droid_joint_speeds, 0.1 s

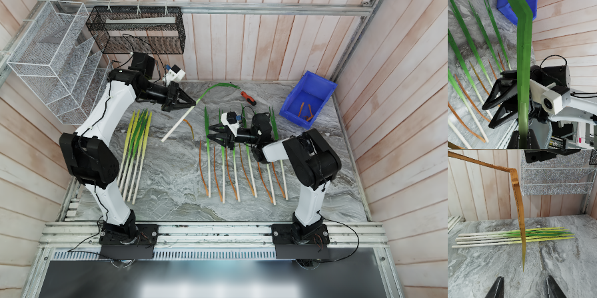R joints 27 109 46 62 -57 -1, 329 14 174, 12 99 -1, 99 -12 -3, 31. L joints -11 107 105 -62 61 -15, 376 76 279, 3 -89 -45, -22 -44 87, 8. Camera -140 -26 895, 48 -1 -88, 0 -100 1

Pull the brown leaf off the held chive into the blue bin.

[0.00, 0.00, 0.00, 0.00, 0.00, 0.00, 0.67, 0.00, 0.01, 0.01, 0.00, 0.00, 0.00, 0.95]
